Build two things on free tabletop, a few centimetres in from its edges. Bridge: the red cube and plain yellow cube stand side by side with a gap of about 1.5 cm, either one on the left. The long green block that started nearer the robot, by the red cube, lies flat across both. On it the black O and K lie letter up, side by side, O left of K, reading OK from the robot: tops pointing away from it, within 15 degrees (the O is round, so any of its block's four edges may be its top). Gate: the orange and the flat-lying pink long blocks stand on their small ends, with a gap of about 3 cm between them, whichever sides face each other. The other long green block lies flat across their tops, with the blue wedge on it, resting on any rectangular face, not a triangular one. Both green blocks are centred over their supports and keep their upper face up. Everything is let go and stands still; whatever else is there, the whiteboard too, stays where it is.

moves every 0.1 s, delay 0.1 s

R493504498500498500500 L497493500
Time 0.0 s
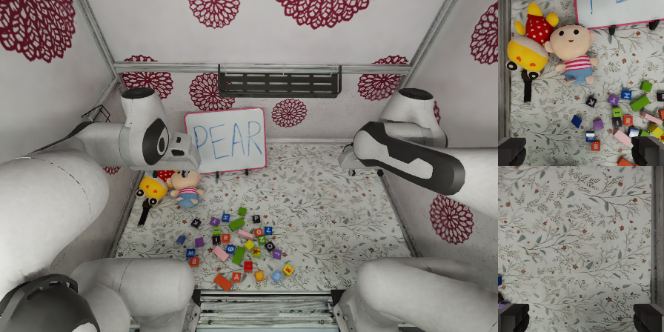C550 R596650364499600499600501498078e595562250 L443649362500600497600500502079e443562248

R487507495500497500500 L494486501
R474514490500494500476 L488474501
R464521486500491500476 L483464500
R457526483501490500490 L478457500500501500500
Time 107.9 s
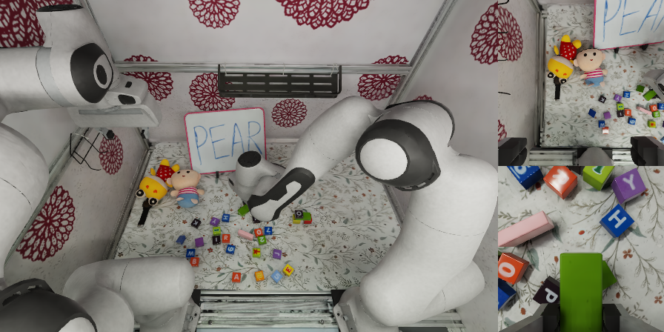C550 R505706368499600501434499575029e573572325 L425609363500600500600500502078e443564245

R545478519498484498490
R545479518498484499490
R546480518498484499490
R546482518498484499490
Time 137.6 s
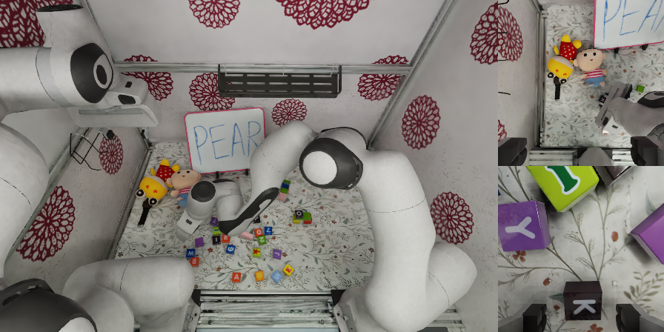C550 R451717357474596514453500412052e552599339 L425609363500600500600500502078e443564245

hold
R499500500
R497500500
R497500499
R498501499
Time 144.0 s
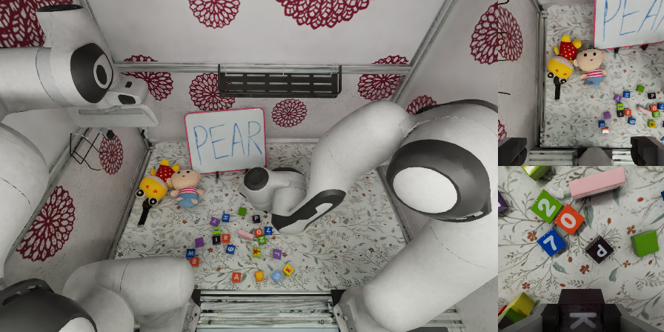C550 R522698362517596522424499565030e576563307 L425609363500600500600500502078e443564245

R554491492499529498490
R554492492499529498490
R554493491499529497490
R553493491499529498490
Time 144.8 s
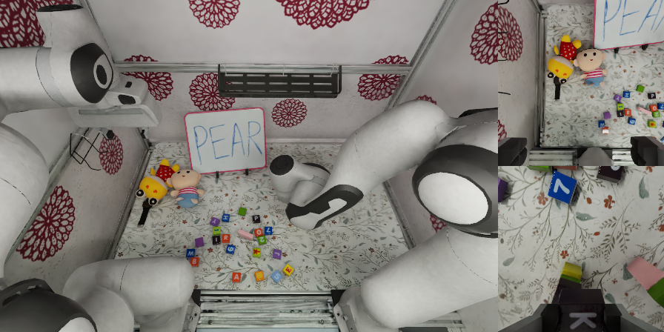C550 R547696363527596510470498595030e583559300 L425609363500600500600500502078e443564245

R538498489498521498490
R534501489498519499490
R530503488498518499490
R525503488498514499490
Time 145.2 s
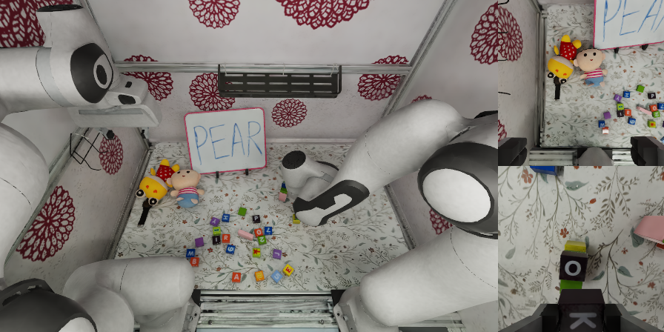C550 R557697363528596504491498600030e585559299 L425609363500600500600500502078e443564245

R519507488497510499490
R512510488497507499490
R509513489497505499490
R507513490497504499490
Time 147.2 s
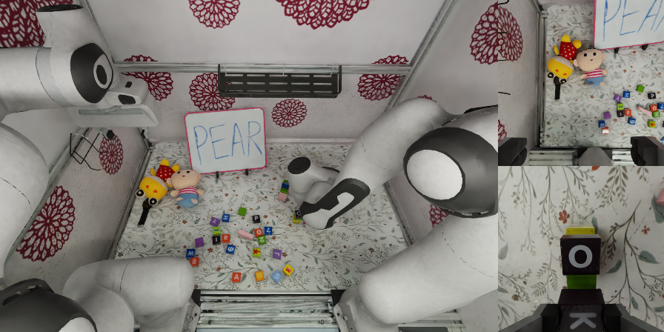C550 R563704360530595499504500600030e585561306 L425609363500600500600500502078e443564245

R499499499
hold
hold
hold
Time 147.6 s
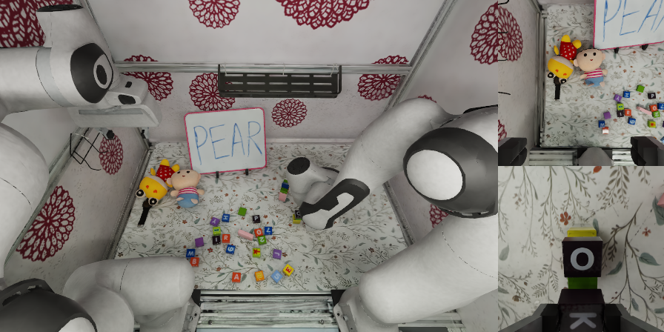C550 R562705360530595499503500600030e585561306 L425609363500600500600500502078e443564245

R501501500
R500504500
R500505501
R500507501
R500508501
R500509501
R500509502
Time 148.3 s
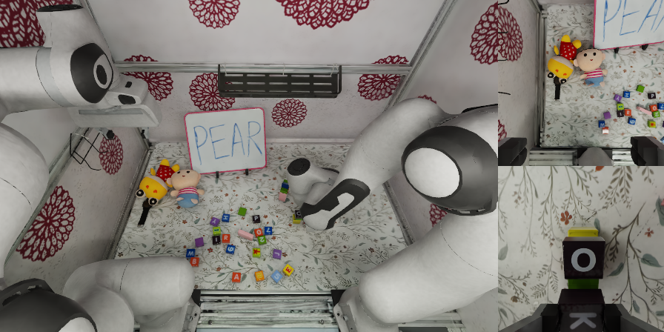C550 R563706360530596499502500600030e585561307 L425609363501600500600500502078e443564245

R500509502
R500509503
R500509504
R500508505
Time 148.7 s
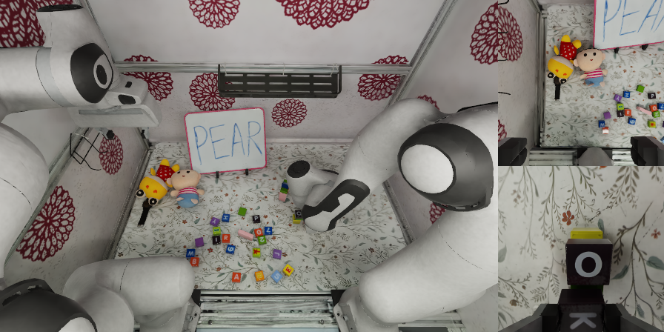C550 R562707359530596499502500600030e584562309 L425609363501600500600500502078e443564245

R500507505
R500505505
R500504505
R500503504
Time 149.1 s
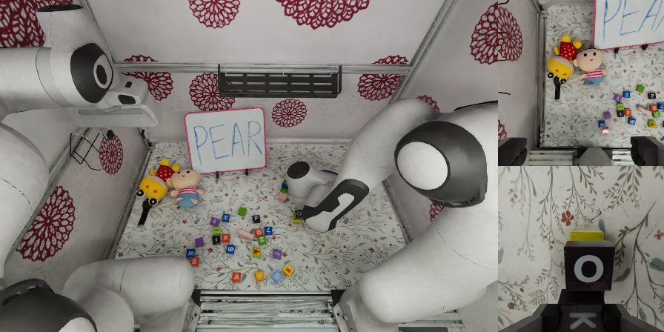C550 R562709359529596499502501600030e584562311 L425609363501600500600500502078e443564245

R500503504
R500503503
R499502502
R499501501
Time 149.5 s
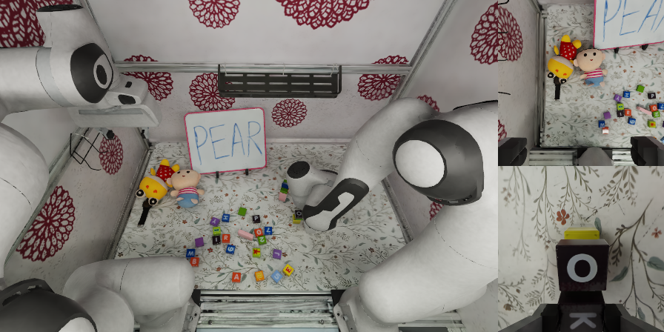C550 R563709360530596499503500600030e584563311 L425609363501600500600500502078e443564245

hold
hold
hold
hold
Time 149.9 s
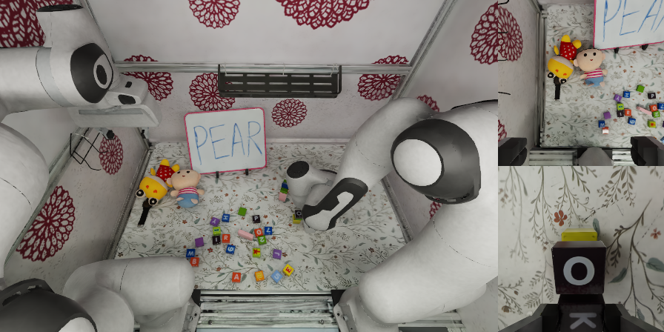C550 R563710361530596499503500600030e584563312 L425609363501600500600500502078e443564245

hold
hold
hold
R501499499500500500530
R500499499500500500530
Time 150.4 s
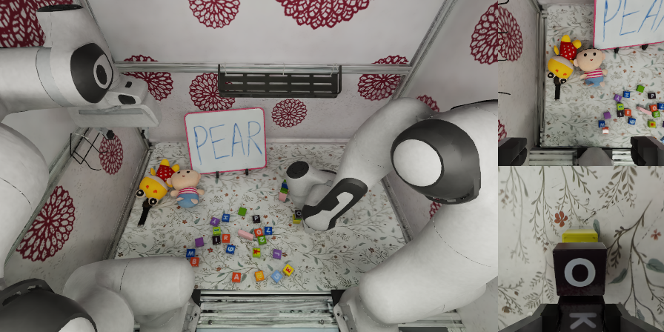C550 R562710361530596499503500600036e584563312 L425609363501600500600500502078e443564245

R500499499500500500523
hold
hold
hold
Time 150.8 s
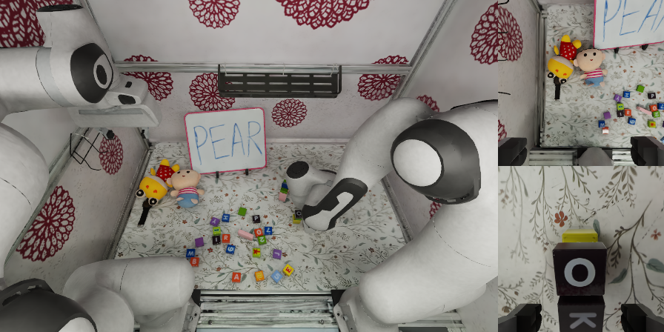C550 R562710361530596499503500600059e584563312 L425609363501600500600500502078e443564245

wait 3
R503496497499500500500
R505492494498501499500
R505484494
R505477494
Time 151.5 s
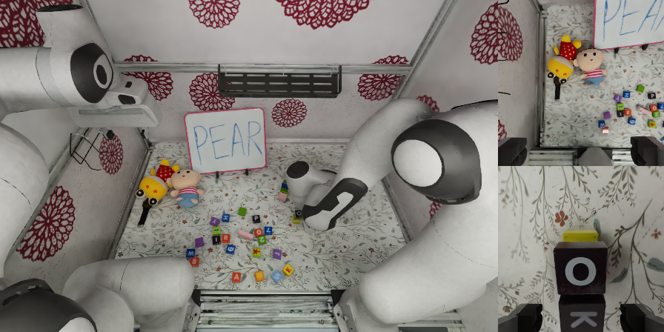C550 R563709360530595499504500600058e584563311 L425609363501600500600500502078e443564245

R502468499499499501500
R501461502501498503500
R512457505501498507500
R525454506500498510500
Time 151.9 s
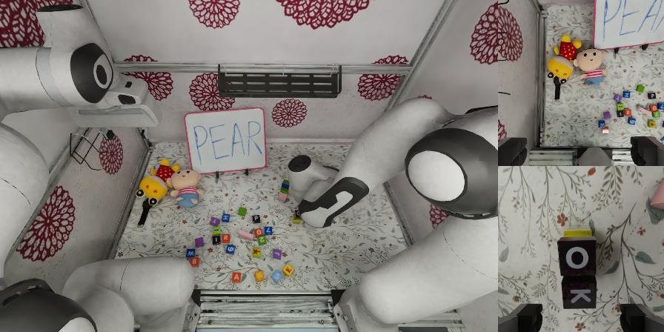C550 R562702361528596499505500600058e586560303 L425609363501600500600500502078e443564245

R542453508500498514500
R555452510500498516500
R555454509500498517500
R549457507500498516500
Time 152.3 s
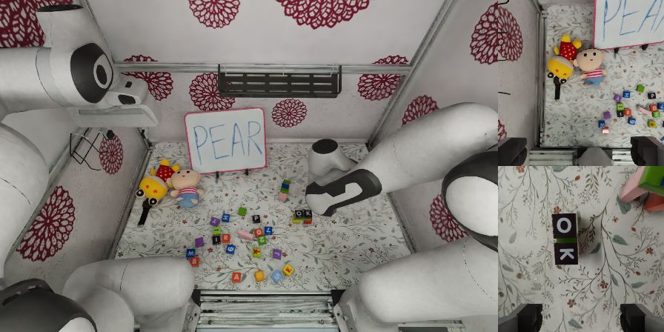C550 R572690366515599499505500600058e591557289 L425609363501600500600500502078e443564245

R534463502500498513500
R521468499500497511500
R510479496500497507500
R503488495500497505500
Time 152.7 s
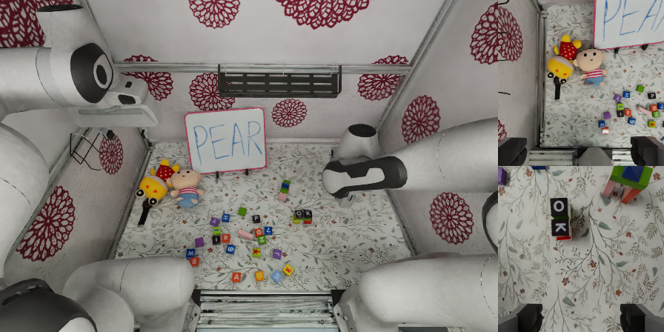C550 R583679369503600500505500600058e597556277 L425609363501600500600500502078e443564245

R500495494499498503500
R500498494499498503500
R500499495498498502500
R500499495498498502500
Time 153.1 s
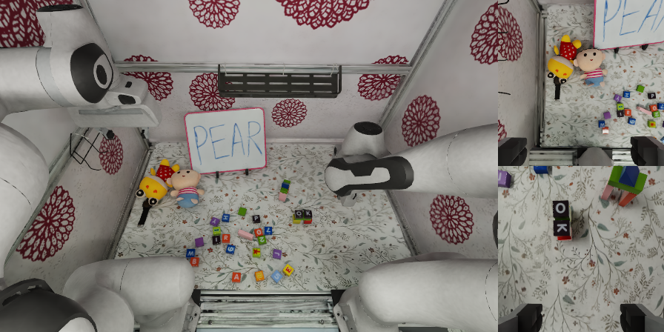C550 R583677368501600501505499600058e598556274 L425609363501600500600500502078e443564245

R500499497
R500498498
hold
hold
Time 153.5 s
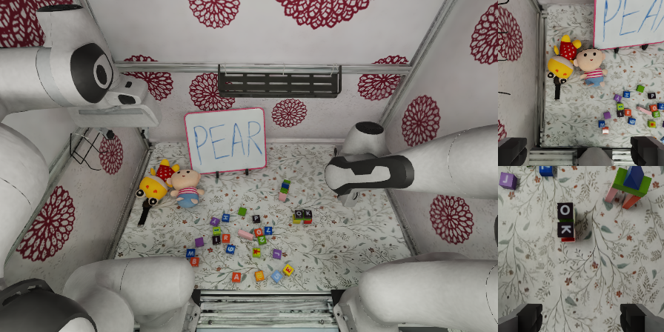C550 R583677368500600499503501600058e598557274 L425609363501600500600500502078e443564245

hold
hold
hold
hold
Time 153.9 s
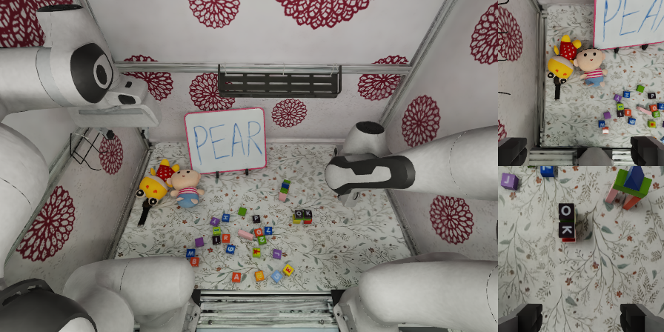C550 R583677367500600499503501600058e598557273 L425609363501600500600500502078e443564245

hold
hold
hold
hold
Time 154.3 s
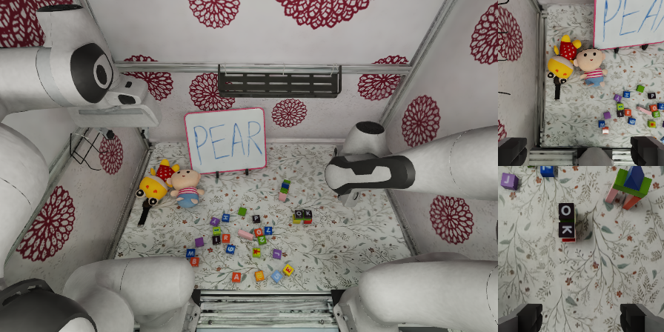C550 R583677367500600499503501600058e598557273 L425609363501600500600500502078e443564245

hold
hold
hold
hold
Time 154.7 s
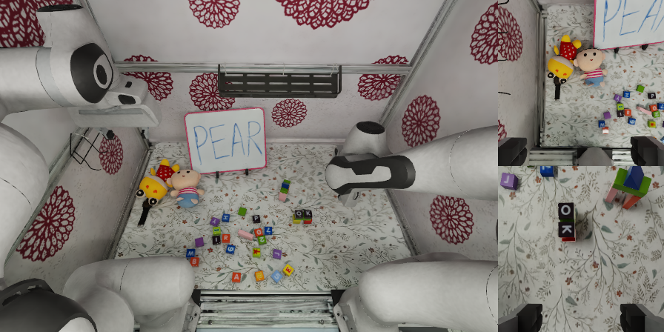C550 R583677367500600499503501600058e598557273 L425609363501600500600500502078e443564245

hold
hold
hold
hold
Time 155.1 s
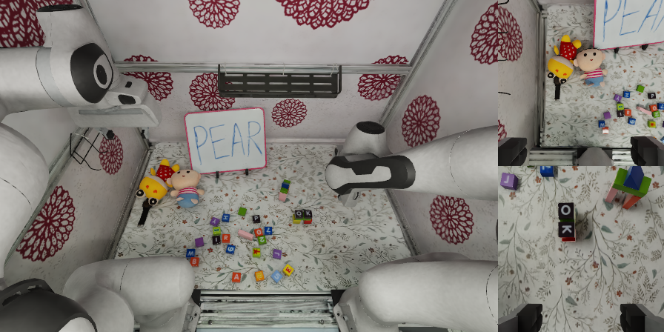C550 R583677367500600499503501600058e598557273 L425609363501600500600500502078e443564245

done
